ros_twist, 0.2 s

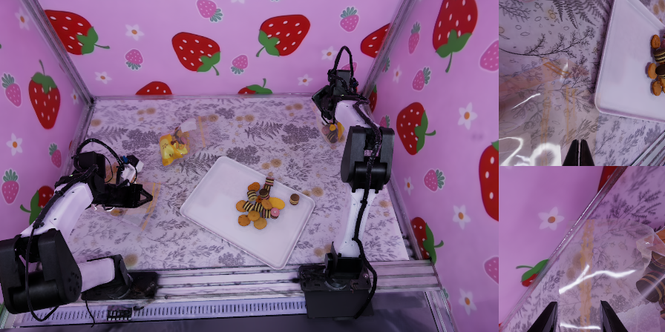R 584 -341 140, 74 1 -67, -53 -59 -60, 39. L 234 239 102, 29 -55 -78, -28 -83 48, 2. Camera -182 -36 913, 54 -4 -84, -4 -100 2

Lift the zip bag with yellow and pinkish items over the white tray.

right_twist: {linear: {x: 0.000, y: 0.000, z: 0.000}, angular: {x: 0.00, y: 0.00, z: 0.00}}
right_gripper: {position: 0.000}
left_twist: {linear: {x: 0.000, y: 0.000, z: 0.000}, angular: {x: 0.00, y: 0.00, z: 0.00}}
left_gripper: {position: 0.030}
